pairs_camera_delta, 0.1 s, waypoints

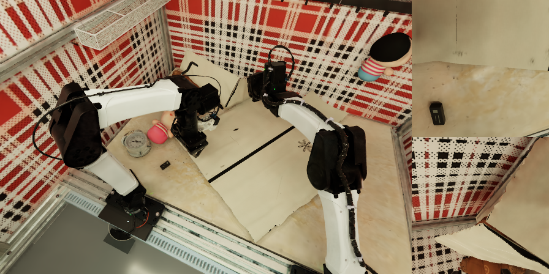R 177 -224 811, -23 -48 84, 23 82 53, 29. L -53 36 686, -1 61 79, 62 63 -48, 69. Camera 700, 0 -60 -80

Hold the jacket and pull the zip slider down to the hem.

R: position x=+47 y=+23 z=+1 rotation rx=-6.0 ry=+7.0 rz=-2.7 grip=-1 | L: position x=+7 y=-8 z=+8 rotation rx=+0.4 ry=-0.5 rz=+0.0 grip=+1
